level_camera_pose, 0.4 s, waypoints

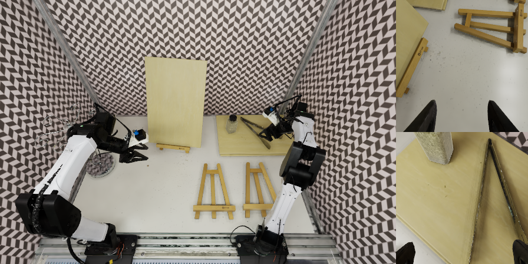R 351 733 605, -40 78 48, 77 1 63, 92. L -225 627 402, 74 66 12, 17 0 -99, 45. Camera 881, -1 78 63, 100 1 0
R588683401460578548577501563092 L444657350574566512517500401045

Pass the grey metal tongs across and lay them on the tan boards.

R587682401460577549577500564093 L444657350574567513517500402045
